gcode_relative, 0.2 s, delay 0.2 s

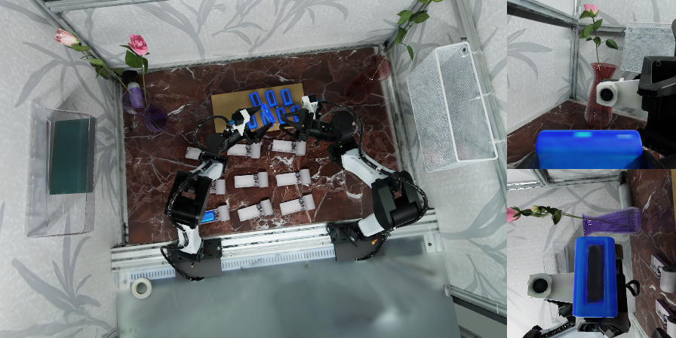R 394 -60 211, 34 94 -8, -10 -4 -99, 74. L 423 3 206, 41 -90 16, -91 -40 11, 68. Camera 108 72 1103, 16 -2 -99, -11 -99 0

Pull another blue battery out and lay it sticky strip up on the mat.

T1 G91 G1 X0.0 Y0.0 Z0.0 A0.0 B0.0 C0.0 S74.5
T2 G91 G1 X0.0 Y0.0 Z0.0 A0.0 B0.0 C0.0 S55.4
